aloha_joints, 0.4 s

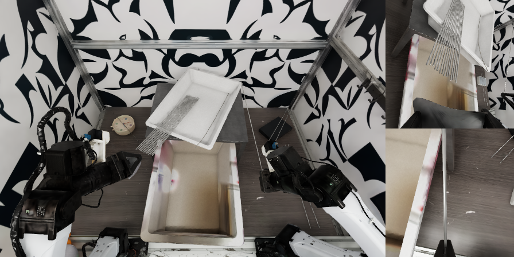R joints 39 55 72 -78 11 26, 181 -203 266, 49 14 -86, 17 -98 -6, 2. L joints -3 47 83 -73 28 -30, 177 219 376, 66 -51 -55, -4 -76 65, 61. Camera -106 48 903, 61 -1 -79, 0 -100 1
[-0.057, 0.823, 1.448, -1.274, 0.487, -0.521, 0.68, 0.674, 0.968, 1.263, -1.365, 0.194, 0.457, 0.02]

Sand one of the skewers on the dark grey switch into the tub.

[-0.455, 0.753, 1.369, -0.997, 0.166, -0.779, 0.63, 1.015, 0.958, 1.274, -1.393, 0.323, 0.672, 0.00]
